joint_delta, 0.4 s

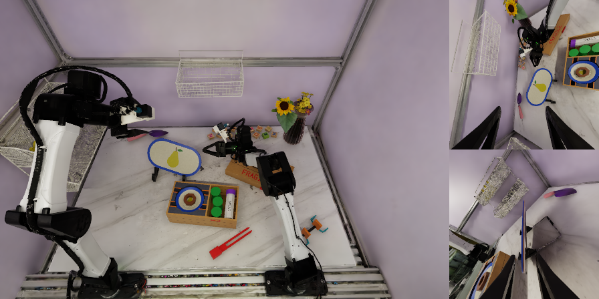R joints 15 148 102 32 -76 31, 508 6 104, -1 100 -8, 71 -5 -70, 31. L joints -6 103 134 -82 29 81, 385 177 398, 51 -54 -67, -81 -5 -58, 64. Camera -125 -61 881, 63 -2 -77, -2 -100 0

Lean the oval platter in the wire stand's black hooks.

R500502502501499499499 L500500500500500500501
